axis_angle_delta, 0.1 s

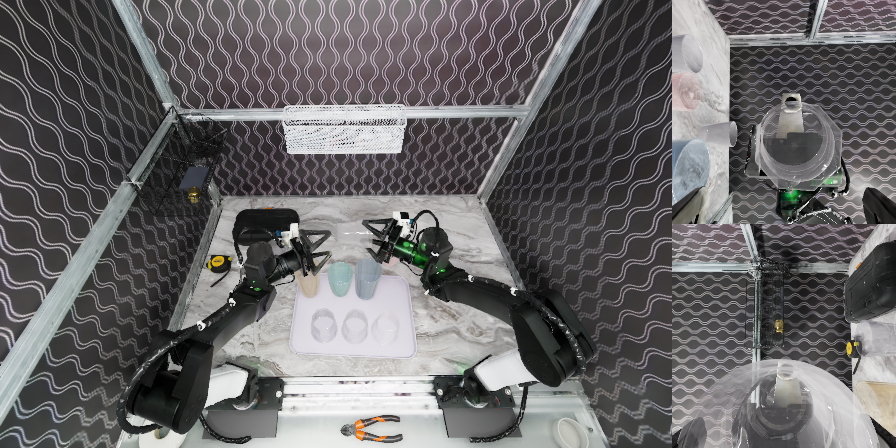R 346 -24 269, 49 87 2, 3 0 -100, 83. L 312 86 261, 50 -87 0, 0 0 100, 93. Camera -123 58 881, 63 0 -77, -1 -100 -1

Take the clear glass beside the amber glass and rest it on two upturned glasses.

right rotation: 0.50 0.86 0.02 0.1; gripper: 7.9
left position: 0.2 0.1 0.8; rotation: 0.46 0.64 0.61 0.3; gripper: 9.4
